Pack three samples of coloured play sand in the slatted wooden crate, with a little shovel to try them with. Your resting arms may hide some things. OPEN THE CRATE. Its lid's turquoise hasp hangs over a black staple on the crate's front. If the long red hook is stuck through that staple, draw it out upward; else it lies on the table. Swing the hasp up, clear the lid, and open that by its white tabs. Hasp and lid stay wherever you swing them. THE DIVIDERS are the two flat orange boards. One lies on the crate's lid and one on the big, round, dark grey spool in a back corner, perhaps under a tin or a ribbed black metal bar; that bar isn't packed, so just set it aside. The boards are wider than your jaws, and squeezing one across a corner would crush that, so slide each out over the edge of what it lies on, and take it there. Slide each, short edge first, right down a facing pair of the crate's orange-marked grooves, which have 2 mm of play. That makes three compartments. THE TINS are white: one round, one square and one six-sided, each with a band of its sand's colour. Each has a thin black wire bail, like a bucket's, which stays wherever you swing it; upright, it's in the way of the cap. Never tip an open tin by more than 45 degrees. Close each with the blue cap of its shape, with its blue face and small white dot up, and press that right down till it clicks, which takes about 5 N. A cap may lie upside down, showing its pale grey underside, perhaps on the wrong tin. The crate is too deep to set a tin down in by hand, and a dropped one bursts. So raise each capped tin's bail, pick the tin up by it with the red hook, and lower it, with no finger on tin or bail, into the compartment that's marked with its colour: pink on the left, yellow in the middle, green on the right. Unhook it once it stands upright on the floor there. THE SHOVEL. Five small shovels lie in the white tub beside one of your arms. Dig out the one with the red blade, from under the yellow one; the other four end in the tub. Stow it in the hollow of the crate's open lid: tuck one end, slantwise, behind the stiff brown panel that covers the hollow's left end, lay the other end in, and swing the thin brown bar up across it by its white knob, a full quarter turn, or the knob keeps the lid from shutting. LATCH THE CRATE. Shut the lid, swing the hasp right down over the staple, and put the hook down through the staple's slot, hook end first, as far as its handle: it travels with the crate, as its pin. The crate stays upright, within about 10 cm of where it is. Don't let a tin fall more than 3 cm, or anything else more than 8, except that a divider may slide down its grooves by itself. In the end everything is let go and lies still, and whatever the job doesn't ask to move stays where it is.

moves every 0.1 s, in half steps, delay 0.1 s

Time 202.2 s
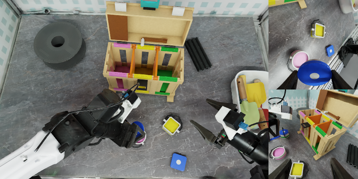C570 R549631281433529569569490572072 L500652269560580501569449450057

R565504513466540498500 L480540491497494562500
R544508508474530499500 L472542491495492564500
R526516503480518501500 L463542488495490566500
R510524500482508503500 L463538488495490566500
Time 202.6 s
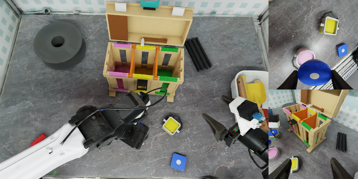C570 R556629283445536575579495561072 L502656269536593501580469449057

R506520498486504503500 L465534488497490564500
R506514500490504502500 L478534491497492558500
R504508500492502502500 L482532491498492550500
R504504502 L480526491498492538500
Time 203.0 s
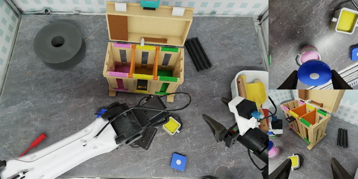C570 R556631283446539574580498560072 L504660269512599502585490449057

L474524491497492526500
L470522491497492520500
L474524493497494514500
L476528491497494514500
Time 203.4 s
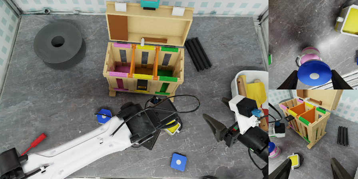C570 R557631283446541574581499559072 L504662269507600503587496450057

L478532491495496512500
L477536489495496514500
L477538489495496512500
L477530489495496512500
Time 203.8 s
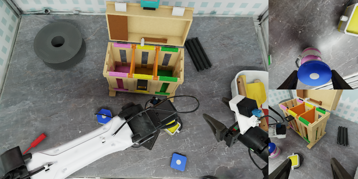C570 R557631283446541574581499559072 L503665269505600502587497450057

L477524489496496510500
L480518491496496510500
L480518491496496510500
L477516489497496512500
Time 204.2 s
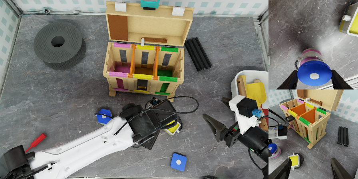C570 R557631283446540574580499559072 L503666269505600502587497450057

L477516489495496512500
L480516491496496510500
L484512493496498508500
L488506493496498506500
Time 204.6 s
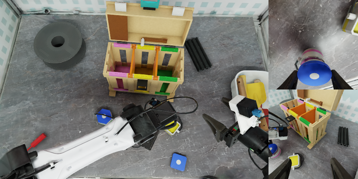C570 R557631283446540574580499559072 L502667268502600501588499452057

L494500496
hold
hold
hold
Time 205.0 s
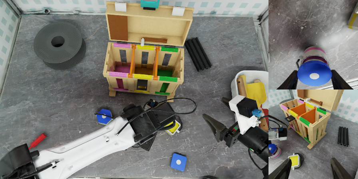C570 R557631283446540574580499559072 L501668268500600500588500452057

hold
L504498502
L504498502
L504498502
L504498502
L504496502
L504496502
L504498502
hold
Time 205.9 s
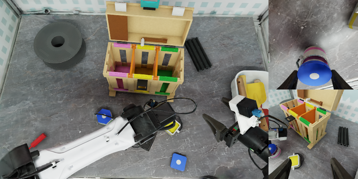C570 R557631283446540574580499559072 L501668268500600500588500452057

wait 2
L502502500
L502506500
L504508500
L504510502502500498500
L504518502
L506522502
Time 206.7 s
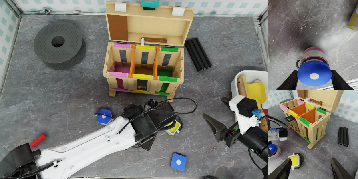C570 R557631283446540574580499559072 L502668268501600501588499452057

L502530500
L498532496
L496530496
L490534492
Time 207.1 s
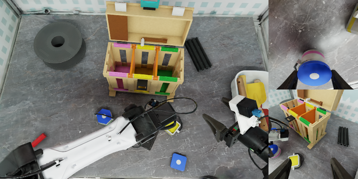C570 R557631283446540574580499559072 L502669269502600501588499452057

L486538491
L481542489
L481544489496500506500
L483542489496500508500
L481542489494500508500
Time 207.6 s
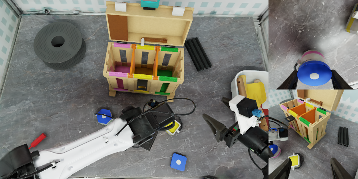C570 R557631283446540574580499559072 L502669268504600502588498452057

L481542489494500508500
L481542489494500508500
L481542489494500508500
L481542489494500508500
L481542489494500508500
L481542489494500508500
L483534489496500508500
L486526491496500506500
L488518493496500506500
L492510494498500504500
L492502494
L496494496
L494492496496500506500
L494492496494500508500
L494496496494500506500
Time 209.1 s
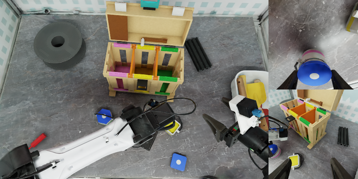C570 R557631283446540574580499559072 L502668269503600502588498452057

L492500494494500506500
L490500494
L494500496
L496500498
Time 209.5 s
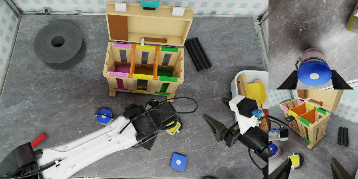C570 R557631283446540574580499559072 L502668268500600500588500452057

hold
hold
hold
hold
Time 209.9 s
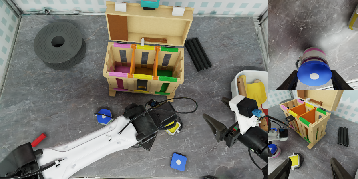C570 R557631283446540574580499559072 L501668268500600500588500452057

hold
L502502500502500498500
L504506500504500496500
L504514502
L502522502
L500526500
L498526500
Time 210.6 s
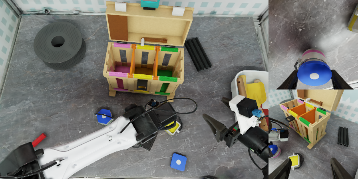C570 R557631283446540574580499559072 L502669268501600500588499452057

L496528498
L492532496
L490536494498500502500
L486540493
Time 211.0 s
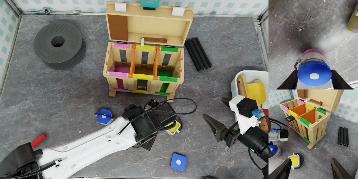C570 R557631283446540574580499559072 L502669268502600501588499452057

L486540493
L486540493
L486540493498500506500
L486540493496500506500
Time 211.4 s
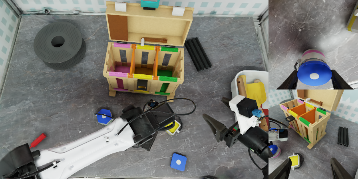C570 R557631283446540574580499559072 L502669268503600501588498452057

L486540493496500506500
L486540493496500506500
L486540493496500508500
L486540493496500508500
L486540493496500508500
L488532493496500506500
L488524493496500506500
L490516494
L492508496498500504500
L496500498
L498492496
L498492498498500504500
L498492500496500506500
L498496500496500506500
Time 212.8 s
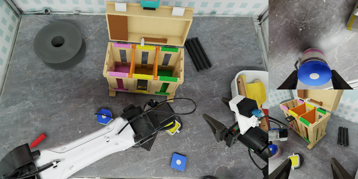C570 R557631283446540574580499559072 L502668268502600501588499452057

L496500498
L494502496
L494500496
L496500498
